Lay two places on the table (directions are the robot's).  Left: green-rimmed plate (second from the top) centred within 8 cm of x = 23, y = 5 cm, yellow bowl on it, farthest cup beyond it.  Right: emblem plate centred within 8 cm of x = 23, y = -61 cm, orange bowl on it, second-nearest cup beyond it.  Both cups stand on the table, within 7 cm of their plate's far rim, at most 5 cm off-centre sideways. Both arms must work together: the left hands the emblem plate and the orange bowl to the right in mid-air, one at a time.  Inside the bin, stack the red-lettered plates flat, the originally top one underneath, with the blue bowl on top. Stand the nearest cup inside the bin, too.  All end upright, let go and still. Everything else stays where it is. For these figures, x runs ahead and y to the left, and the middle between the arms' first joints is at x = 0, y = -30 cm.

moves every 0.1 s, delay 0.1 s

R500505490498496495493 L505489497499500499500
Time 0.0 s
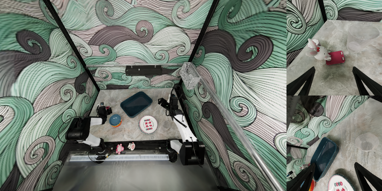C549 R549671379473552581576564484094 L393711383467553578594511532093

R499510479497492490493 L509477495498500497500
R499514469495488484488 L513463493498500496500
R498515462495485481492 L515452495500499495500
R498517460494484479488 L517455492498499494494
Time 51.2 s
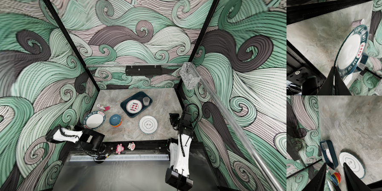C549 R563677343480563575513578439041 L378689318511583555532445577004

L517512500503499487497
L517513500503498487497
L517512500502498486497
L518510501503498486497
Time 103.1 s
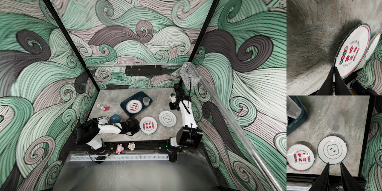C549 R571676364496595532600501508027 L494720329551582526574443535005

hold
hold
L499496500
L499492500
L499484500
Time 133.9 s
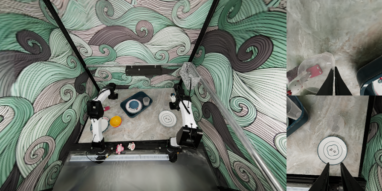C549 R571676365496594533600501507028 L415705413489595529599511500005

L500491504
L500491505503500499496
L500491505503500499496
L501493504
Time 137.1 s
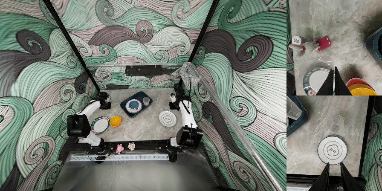C549 R571676365496595532600501507028 L406701378490594533599510501005

L500525498
L500521500
L500520500
L500517499
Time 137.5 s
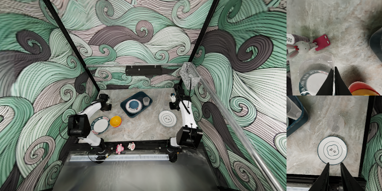C549 R571676365496595532600501507028 L406705378490593534599511501005

L500515498496500500496
L500514497496500500496
L500514496495500500496
L500514496495500500496
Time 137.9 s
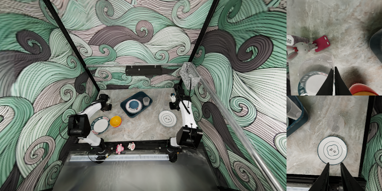C549 R571676365496595532600501507028 L406705378490593535599510501005

L500514496495500500496
L500512496496500500524
L500507497498500500524
L500504497499500500518
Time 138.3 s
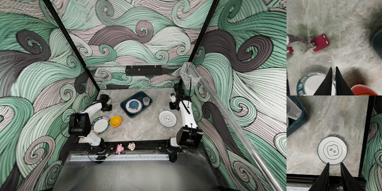C549 R571676365496595532600501507028 L406707378490594533599510500028

L500504496
L499503497
L500501498
hold
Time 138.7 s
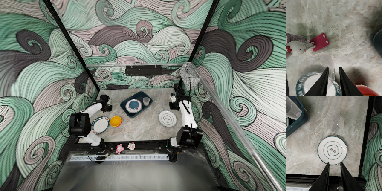C549 R571676365496595532600502507028 L406708377490594532599510500028

hold
L500488499
L500476499
L500465499
L500454502
L508458494502501501500
L516464484
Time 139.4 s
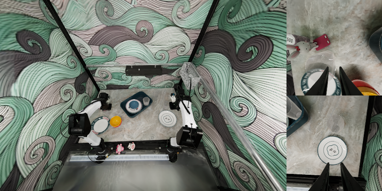C549 R571676365496595532600502507028 L406700378490594531599511500028

L524475474500501502500
L528482472500501502500
L527491469500500502500
L525498467499498503500
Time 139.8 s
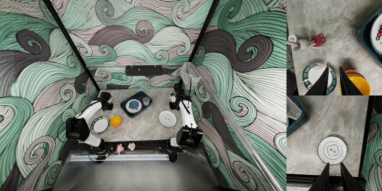C549 R571676365496595532600502507028 L416695372491594533599511494028

L524500467500498503500
L524500470501497503500
L523500471501497503500
L522500472502497503500
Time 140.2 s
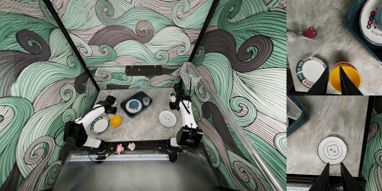C549 R571676365496595532600502507028 L427697362491594532599513489028

L522502472502497503500
L520503472502496503500
L511500481502495502500
L508500484502495502500
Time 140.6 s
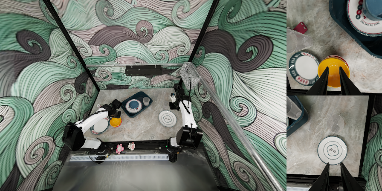C549 R571676365496595532600502507028 L437699354490594532598515486028

L506500486502495503500
L507500485502496503500
L506500486502496503500
L502500488501496503500
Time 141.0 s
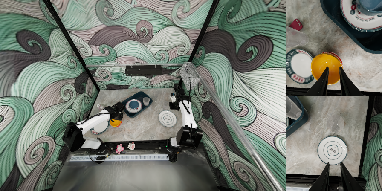C549 R571676365496595532600502507028 L441700350490594533598516486028

L500499490501496503500
L499499491501496503500
L499500491501497503500
L499500491501497503500
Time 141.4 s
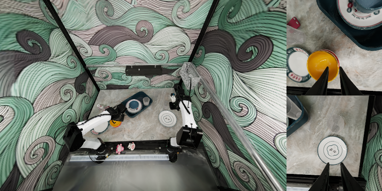C549 R571676365496595532600502507028 L443701348489594533598516487028

L499501491501497503500
L498500493501497503500
L495499495501497503500
L494499497501497503500
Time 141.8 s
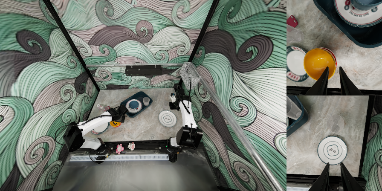C549 R571676365496595532600502507028 L445701346489594533598516487028

L493499497500497504500
L493499497500498504500
L493499498500498504500
L494499498500498503500
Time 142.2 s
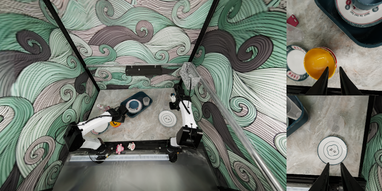C549 R571676365496595532600502507028 L444701346488593533598517488028

L496499499
L498499500
hold
hold
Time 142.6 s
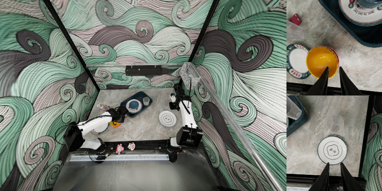C549 R571676365496595532600502507028 L443701345485593533598519489028

L501499501
L502499501
L502499501
L502499501
L501499501
L501498501
L501498501
L503506500
L505514498
L505520498
L503524497
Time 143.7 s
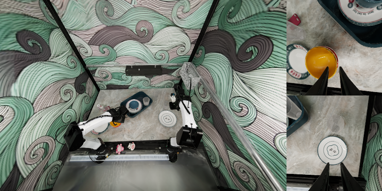C549 R571676365496595532600502507028 L445703345486593533598519489028

L501523498
L501519500
L501513500
L500509500
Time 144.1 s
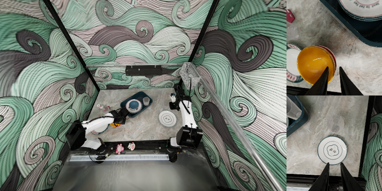C549 R571676365496595532600502507028 L445708345485593533598519489028

L499507499
L498507499
L497507498
L497507497
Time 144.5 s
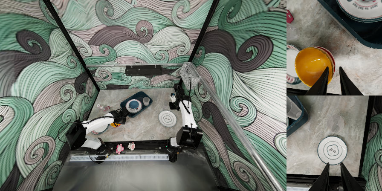C549 R571676365496595532600502507028 L445709345486593534598518489028

L497505498
L499503499
L500501500501500500479
L500500500501500500479
